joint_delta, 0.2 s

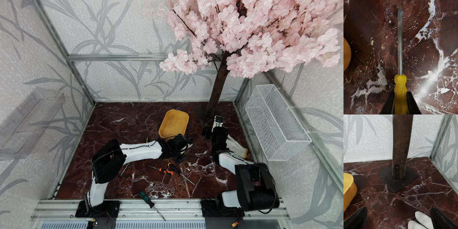R joints 5 80 28 32 14 4, 398 -309 149, 93 -15 -33, -16 -99 0, 88. L joints -58 118 82 -27 -3 -5, 262 -110 45, 27 -36 -89, -80 -60 0, 16. Camera -125 -60 888, 64 0 -77, 0 -100 0

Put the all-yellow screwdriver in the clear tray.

R523512590316489552494 L509407502428478479484
